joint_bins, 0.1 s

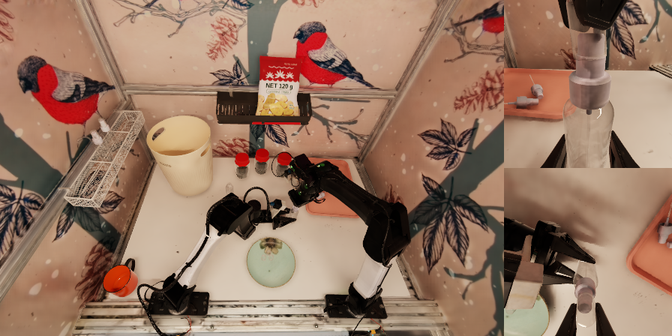R joints 29 104 90 -64 1 1, 335 -120 153, 17 9 -98, 48 -88 0, 16. L joints -37 148 66 85 49 -1, 335 -117 48, 5 -100 2, -100 -5 -1, 34. Camera -153 78 916, 66 -1 -75, 1 -100 3

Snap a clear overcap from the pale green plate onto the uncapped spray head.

128 121 117 140 128 128 3 128 128 128 128 128 128 37
